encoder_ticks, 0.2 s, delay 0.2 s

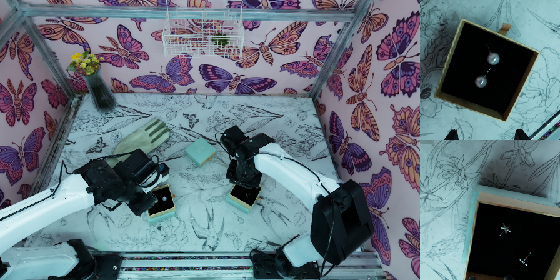R joints 31 87 64 -63 4 51, 239 -176 111, 8 -2 -100, -33 -94 -1, 22. L joints -46 72 55 -59 -1 1, 172 125 131, 16 -17 -97, -73 -68 -1, 44. Camera -93 -48 851, 56 -3 -83, -1 -100 3
2402,3041,2776,1330,2095,2623,22,1524,2867,2673,1375,2040,2056,44

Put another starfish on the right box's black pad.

2468,3009,2745,1350,2075,2452,22,1524,2867,2673,1375,2040,2056,45
